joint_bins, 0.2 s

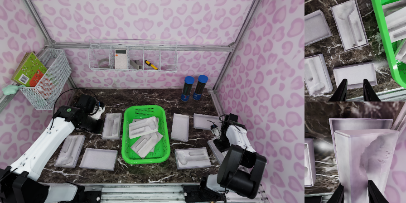R joints -29 81 49 -53 12 -44, 197 -451 82, -3 -25 -97, 25 -94 23, 34. L joints -17 79 76 -68 0 1, 283 216 207, 31 -9 -95, -30 -95 -1, 26. Camera -109 -32 876, 64 -4 -77, -5 -100 1

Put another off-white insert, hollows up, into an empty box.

128 128 125 134 128 128 0 128 128 128 128 128 128 76
